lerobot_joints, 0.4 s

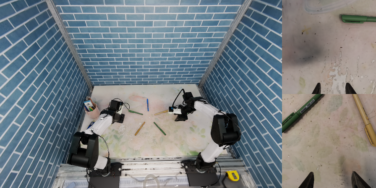R joints 6 101 71 -54 -23 -77, 328 -206 90, 5 40 -91, 99 -11 1, 51. L joints -11 85 52 -32 1 3, 332 234 89, 41 -11 -91, -27 -96 0, 34. Camera -107 86 906, 64 -2 -77, -3 -100 0
{"right_j1.pos": 6.2, "right_j2.pos": 101.1, "right_j3.pos": 71.2, "right_j4.pos": -54.4, "right_j5.pos": -23.4, "right_j6.pos": -76.9, "right_grip.pos": 55, "left_j1.pos": -11.2, "left_j2.pos": 85.2, "left_j3.pos": 52.3, "left_j4.pos": -31.9, "left_j5.pos": 1.5, "left_j6.pos": 3.4, "left_grip.pos": 37}

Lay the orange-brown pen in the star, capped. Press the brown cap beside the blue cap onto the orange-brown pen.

{"done": true}
